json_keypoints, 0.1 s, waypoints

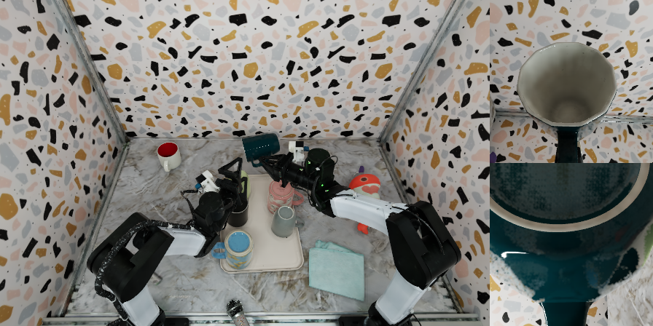R 423 -6 240, 57 81 -14, 1 -17 -98, 14. L 393 63 228, 91 -41 8, -2 16 99, 94. Camera -120 64 882, 64 -2 -77, -1 -100 1
{"right": {"points": [354.5, -103.0, 257.0, 423.1, -3.2, 257.0, 423.4, -9.0, 223.7]}, "left": {"points": [284.3, 112.5, 218.0, 392.2, 72.3, 284.4, 394.0, 53.5, 171.8]}}

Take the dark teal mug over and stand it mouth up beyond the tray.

{"right": {"points": [355.1, -103.1, 261.8, 424.2, -4.7, 254.5, 424.2, -8.2, 234.8]}, "left": {"points": [284.1, 111.9, 217.3, 391.8, 72.3, 284.6, 394.4, 53.5, 171.6]}}
